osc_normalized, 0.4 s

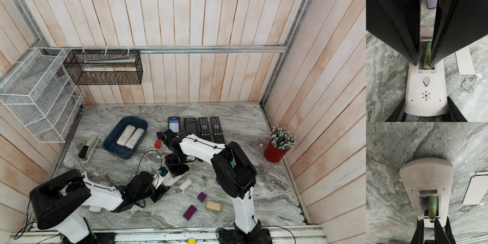R 264 -24 44, -10 24 -97, -83 -55 -5, 14. L 227 17 13, 49 -60 -63, -77 -64 1, 48. Camera -138 -68 891, 64 -1 -77, -2 -100 -1

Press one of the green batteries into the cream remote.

[0.001, 0.000, -0.005, 0.000, 0.000, 0.000, 0.70, 0.000, 0.000, 0.000, 0.000, 0.000, 0.000, 0.11]
